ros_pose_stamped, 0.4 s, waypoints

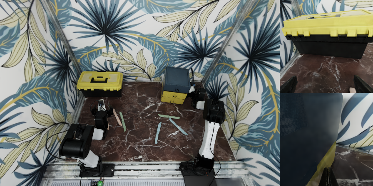R 619 -360 54, 91 34 -22, 35 -94 1, 2. L 392 317 123, 95 23 -20, 21 -97 -11, 93. Camera -105 59 902, 62 -2 -78, -1 -100 1
right_pose: {position: {x: 0.6190, y: -0.3601, z: 0.0544}, orientation: {x: -0.768, y: -0.143, z: -0.615, w: 0.110}}
right_gripper: {position: 0.0022}
left_pose: {position: {x: 0.3917, y: 0.3167, z: 0.1225}, orientation: {x: -0.774, y: -0.049, z: -0.621, w: 0.110}}
left_gripper: {position: 0.0932}

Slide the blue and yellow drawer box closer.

right_pose: {position: {x: 0.6161, y: -0.3415, z: 0.0514}, orientation: {x: -0.763, y: -0.163, z: -0.611, w: 0.133}}
right_gripper: {position: 0.0030}
